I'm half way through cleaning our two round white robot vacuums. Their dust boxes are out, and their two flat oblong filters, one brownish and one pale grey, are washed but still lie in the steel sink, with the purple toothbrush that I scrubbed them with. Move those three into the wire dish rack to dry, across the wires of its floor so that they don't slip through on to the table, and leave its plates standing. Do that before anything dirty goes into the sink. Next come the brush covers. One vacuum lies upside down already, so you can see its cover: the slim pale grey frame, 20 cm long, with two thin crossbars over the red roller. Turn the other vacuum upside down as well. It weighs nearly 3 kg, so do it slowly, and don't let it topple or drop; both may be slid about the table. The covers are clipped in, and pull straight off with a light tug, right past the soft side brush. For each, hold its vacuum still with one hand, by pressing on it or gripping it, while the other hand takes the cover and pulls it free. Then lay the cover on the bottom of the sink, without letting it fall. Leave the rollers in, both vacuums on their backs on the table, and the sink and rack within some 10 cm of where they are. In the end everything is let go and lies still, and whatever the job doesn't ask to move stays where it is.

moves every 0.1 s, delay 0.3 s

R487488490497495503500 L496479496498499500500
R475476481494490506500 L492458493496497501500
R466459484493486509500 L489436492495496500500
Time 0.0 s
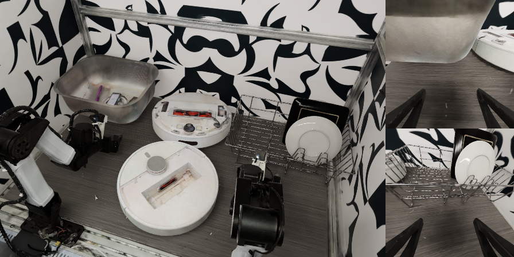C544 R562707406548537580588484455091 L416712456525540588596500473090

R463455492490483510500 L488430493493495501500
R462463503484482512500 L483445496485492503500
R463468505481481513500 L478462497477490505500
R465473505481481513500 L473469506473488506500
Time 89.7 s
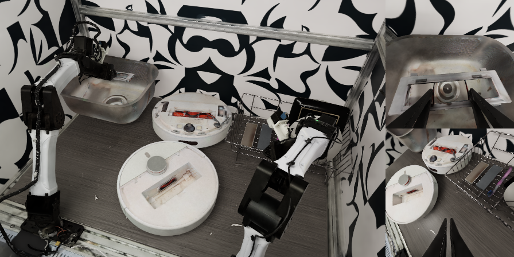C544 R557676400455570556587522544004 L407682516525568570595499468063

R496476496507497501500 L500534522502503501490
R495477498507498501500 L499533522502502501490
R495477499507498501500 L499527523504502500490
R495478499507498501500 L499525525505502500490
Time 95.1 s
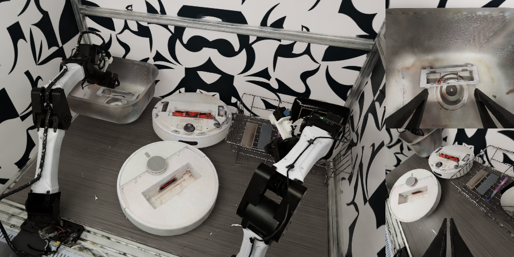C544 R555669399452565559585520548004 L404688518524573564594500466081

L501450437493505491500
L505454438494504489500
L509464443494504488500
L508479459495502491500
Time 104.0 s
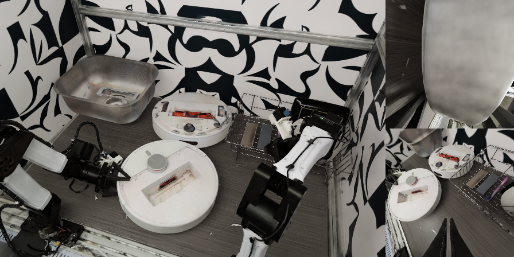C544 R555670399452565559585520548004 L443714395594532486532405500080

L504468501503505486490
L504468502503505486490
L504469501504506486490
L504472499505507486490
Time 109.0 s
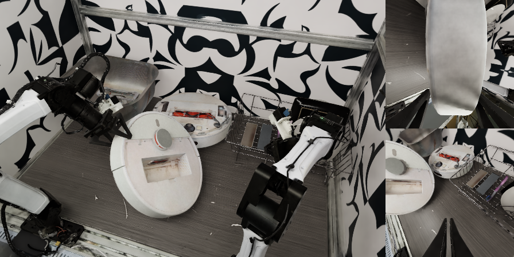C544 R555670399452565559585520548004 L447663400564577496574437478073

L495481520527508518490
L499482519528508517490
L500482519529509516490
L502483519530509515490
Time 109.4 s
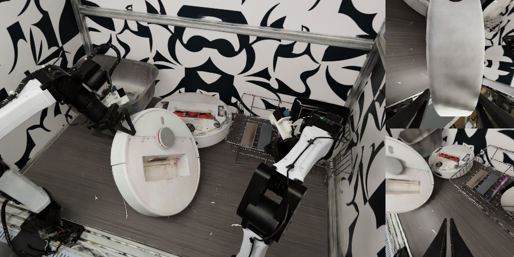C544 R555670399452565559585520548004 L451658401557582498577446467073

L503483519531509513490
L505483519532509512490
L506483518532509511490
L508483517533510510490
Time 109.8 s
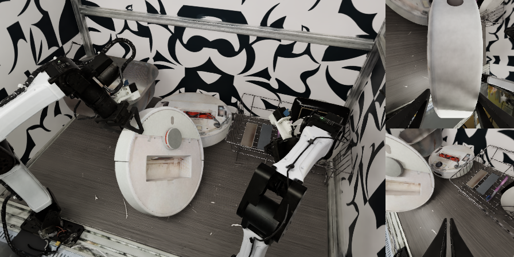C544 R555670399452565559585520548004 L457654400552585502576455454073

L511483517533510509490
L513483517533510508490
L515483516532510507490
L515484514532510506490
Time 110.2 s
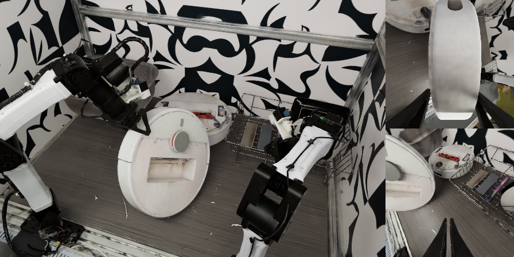C544 R555670399452565559585520548004 L463652398549587506572464440073

L517485513531510506490
L519485512531510505490
L521486512530510504490
L515488516527506503490
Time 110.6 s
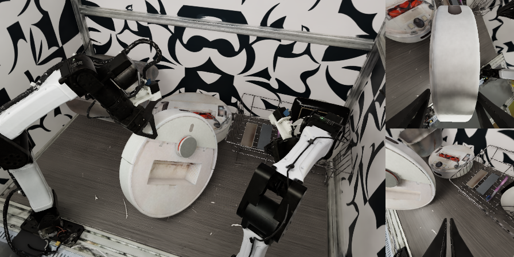C544 R555670399452565559585520548004 L469650394547588510563475427073

L513489516526505502490
L513490516525504502490
L514490516524504501490
L513491519523502501490
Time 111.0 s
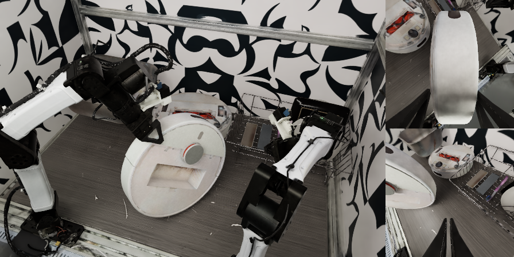C544 R555670399452565559585520548004 L474648391547587513554484417073

L512491519522501500490
L512491519522500500490
L513491518522500500490
L514491518522500500490
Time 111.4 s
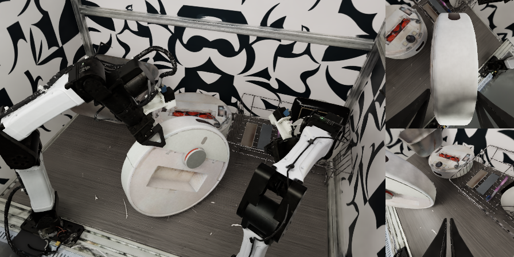C544 R555670399452565559585520548004 L476648388547587514547488412073

L514491518521500500490
L512492519520499500490
L510492520519497499490
L508492521518496499490
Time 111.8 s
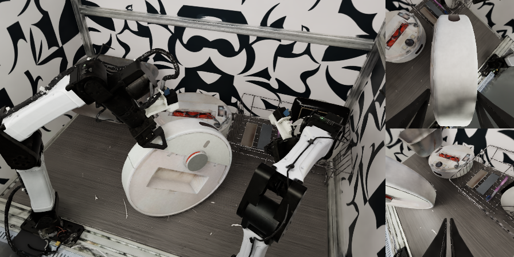C544 R555670399452565559585520548004 L478648387548587514542492409073

L507493522518495499490
L506493522518495499490
L506493522517495499490
L505493522517494500490
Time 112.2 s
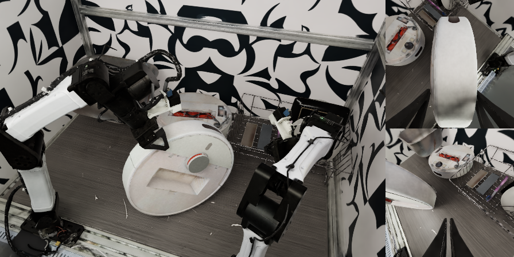C544 R555670399452565559585520548004 L479648386548586515540494408073

L505493523517494499490
L503493524516493500490
L500494525514492500490
L498494525513491500490
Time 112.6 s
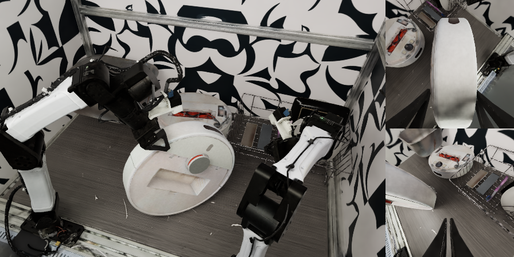C544 R555670399452565559585520548004 L480647385549586516538495407073

L497494525512491501490
L496495525512491501490
L495495524512492501490
L493495522511492501490
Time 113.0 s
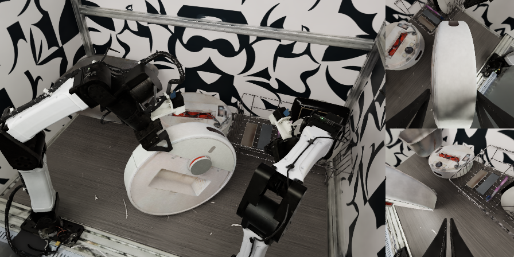C544 R555670399452565559585520548004 L482647385550585516537496407073

L493495521511492501490
L498495516514497502490
L502494511516501502490
L506493506518505502490
L508493503519509502490
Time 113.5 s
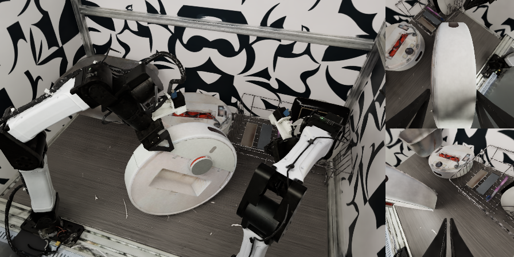C544 R555670399452565559585520548004 L482647385550585517537497407073

L508492502519510501490
L508493501519512501490
L507493501519513501490
L508494499520514501490
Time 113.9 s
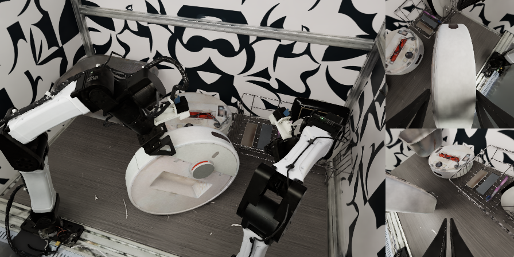C544 R555670399452565559585520548004 L485647382551584518529503404073

L507494498519515500490
L507495497519515499490
L505496497518515498490
L502497496517514498490
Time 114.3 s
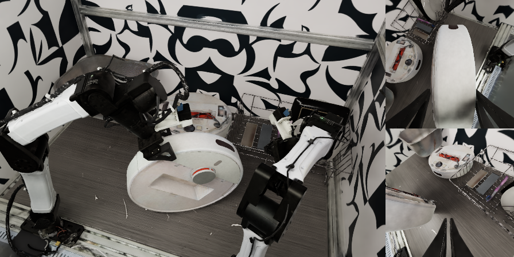C544 R555670399452565559585520548004 L486647377553583517514511402073

L496499496517514499490
L492500495516514500490
L490500495516514500490
L489501495516514499490
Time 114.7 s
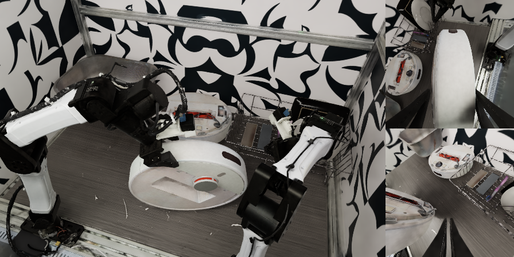C544 R555670399452565559585520548004 L489646372558580515499519402073

L487502494516515499490
L486502494515515499490
L485503495515515498490
L484503495514515498490
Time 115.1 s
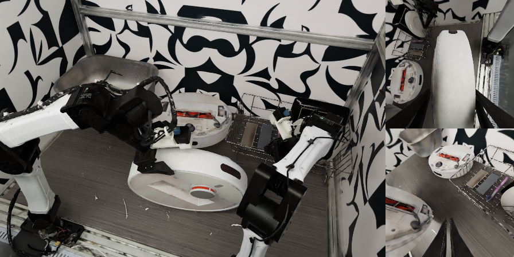C544 R555670399452565559585520548004 L488647366561578512484527405073

L482504495514514497490
L482505494514514497490
L480506494514514496490
L480506495514514496490
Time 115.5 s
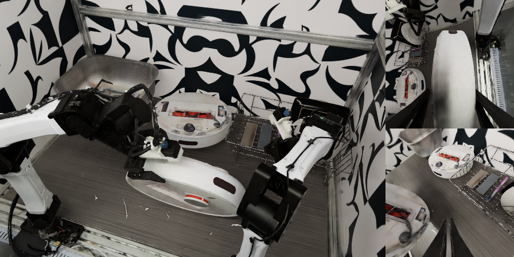C544 R555670399452565559585520548004 L484649362564576508470535411073

L479507495513513495490
L478508496513513495490
L477509496513512494490
L477510496513512494490
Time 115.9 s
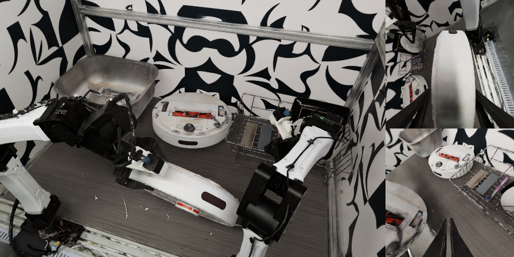C544 R555670399452565559585520548004 L478651357568573504458544421073

L476511496512511494490
L476512497512510493490
L476513498511509492490
L476514498511509492490
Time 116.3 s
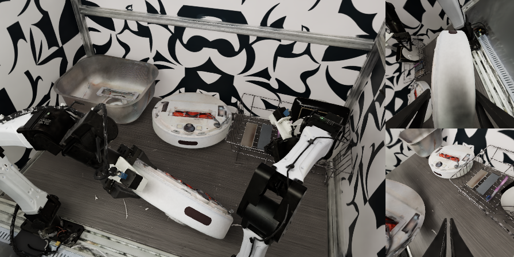C544 R555670399452565559585520548004 L470654353572570500448553433073

L476515499510508491490
L477516500510508491490
L477517502509507490490
L479518503508506490490
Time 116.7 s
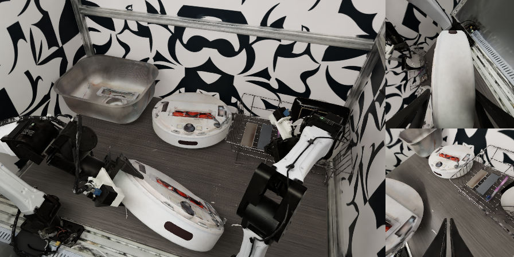C544 R555670399452565559585520548004 L461659351576565496443563448073

L481519504508505489490
L483520506507505488490
L487522509507505488490
L491523512506504487490
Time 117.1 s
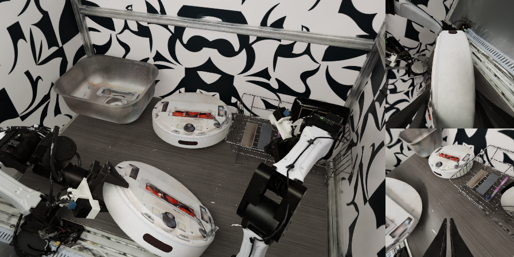C544 R555670399452565559585520548004 L451666350581559491443573461073

L502522515505503488490
L512521517505502489490
L523518519505502490490
L528519520506501490490
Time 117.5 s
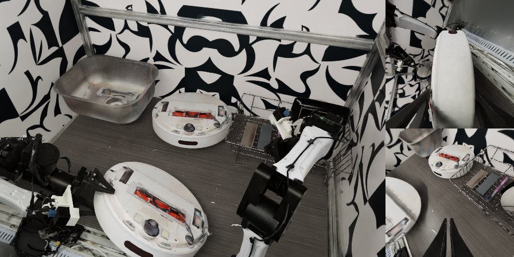C544 R555670399452565559585520548004 L441673351585550486448581472073

L500500500500500500490
L500500500500500500490
L501493497
L502492497497498501490
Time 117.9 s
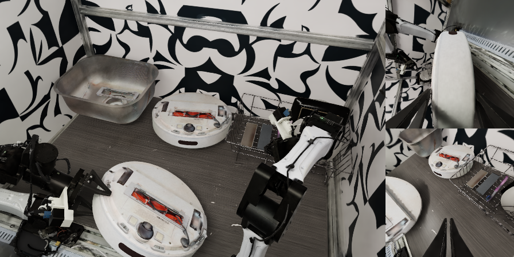C544 R555670399452565559585520548004 L440676353587547483450584477073

L502491498495497500490
L502490499494497500490
L502491499494497500490
L502491499494497500490
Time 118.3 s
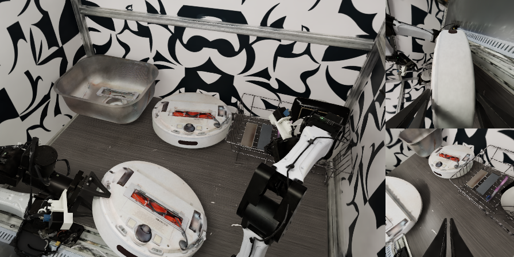C544 R555670399452565559585520548004 L440677352586549484449584483073

L507488496494496495490
L512485493495495489490
L516486494495494484490
L521486495496494480490
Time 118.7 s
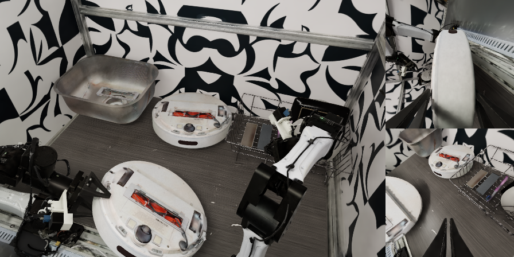C544 R555670399452565559585520548004 L440677352586549484449584482073

L528488498496494478490
L535488499496494478490
L542488504498494477490
L500500500500500500490
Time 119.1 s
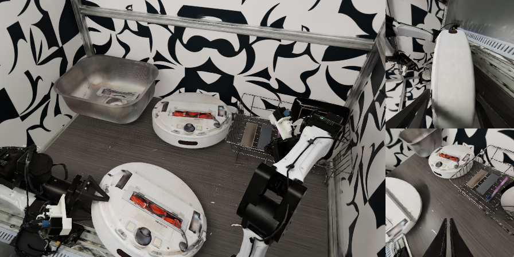C544 R555670399452565559585520548004 L439679350588546485452586482073

L500500500
L494496502
L495497502
L496497500
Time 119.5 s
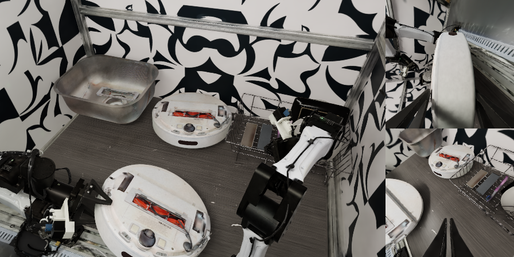C544 R555670399452565559585520548004 L441681349588544484454587482073

L497497498
L497497498
L497497498
L501489500500500496490
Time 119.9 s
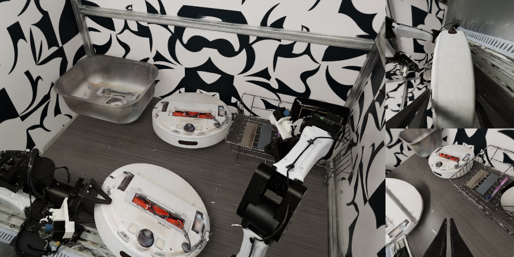C544 R555670399452565559585520548004 L441681350588545486453587484073

L506481501501500491490
L510475503503500487490
L513468504503500484490
L513468504503500484490
L513468503502499484490
L514469503502499484490
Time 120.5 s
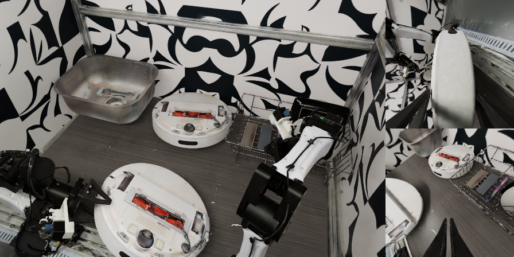C544 R555670399452565559585520548004 L441681350588546486453587486073

L514468503502499484490
L514468502502499484490
L514468502502499484490
L514468502502499484490
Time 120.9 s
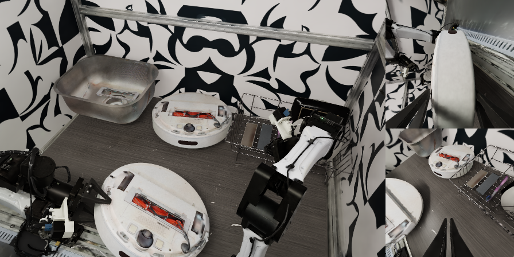C544 R555670399452565559585520548004 L440681350588546486453587486073

L514468502502499484490
L514468502501498484490
L514467502499498484490
L514467502498497484490
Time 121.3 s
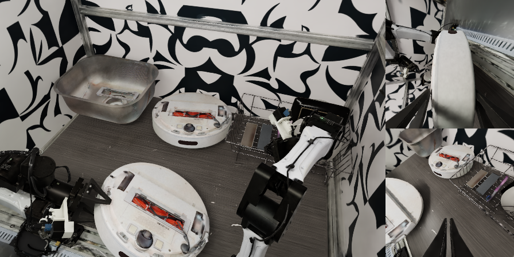C544 R555670399452565559585520548004 L440681350588546485452587488073

L514467502498497484490
L512459499494498479490
L509452497490499475490
L509451502491495471490
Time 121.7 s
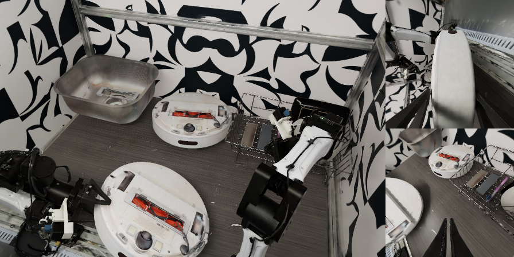C544 R555670399452565559585520548004 L440681350587546485452587490073

L510450506493493468490
L515448512494489466490
L519445517495486465490
L524445517494486465490
L528445517494485465490
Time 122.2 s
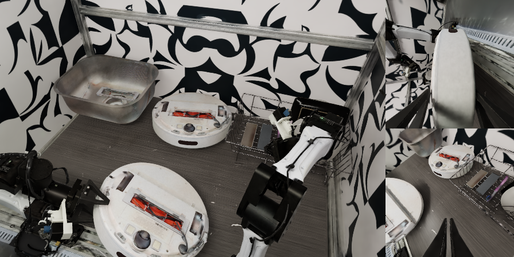C544 R555670399452565559585520548004 L439683351589543487456589489073

L532445518494485464490
L534444520493484464490
L536442521493484464490
L537440521493485465490
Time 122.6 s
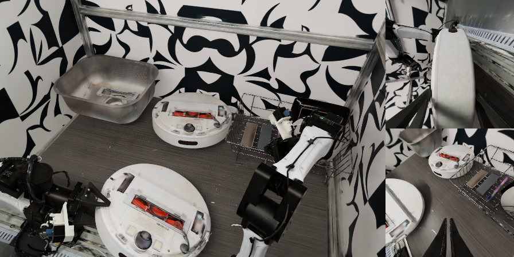C544 R555670399452565559585520548004 L440686351591539489459591488073

L535438521494486465490
L533437520494487466490
L529437518494488466490
L525436517494490466490
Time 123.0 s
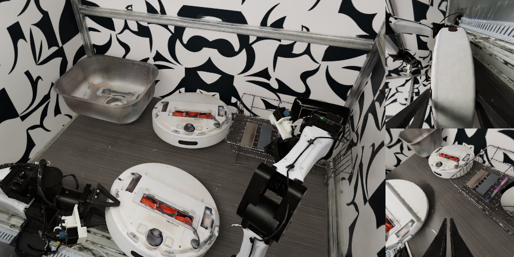C544 R555670399452565559585520548004 L447689354593537494463592487073

L522436516494490466490
L521436516494491467490
L500500500500500500490
L500500500500500500490
